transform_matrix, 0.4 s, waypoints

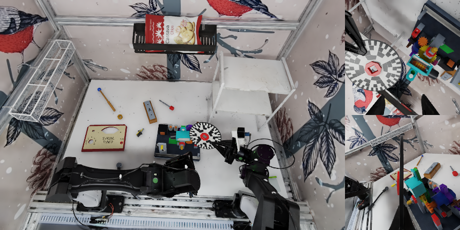R 223 -184 204, 37 93 0, 85 -33 -41, 3. L 156 -60 222, 78 -33 -53, -9 78 -62, 45. Camera -108 -19 932, 54 2 -84, 4 -100 0
right matrix: 0.381 0.848 0.368 0.223 -0.155 -0.334 0.930 -0.184 0.911 -0.412 0.004 0.204; gripper: 0.003
left matrix: -0.617 -0.087 0.783 0.156 -0.529 0.782 -0.330 -0.060 -0.583 -0.617 -0.528 0.222; gripper: 0.045

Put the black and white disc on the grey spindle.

right matrix: 0.274 0.942 0.194 0.215 0.086 -0.225 0.971 -0.150 0.958 -0.250 -0.143 0.152; gripper: 0.000
left matrix: -0.616 -0.087 0.783 0.156 -0.530 0.781 -0.330 -0.060 -0.583 -0.618 -0.528 0.222
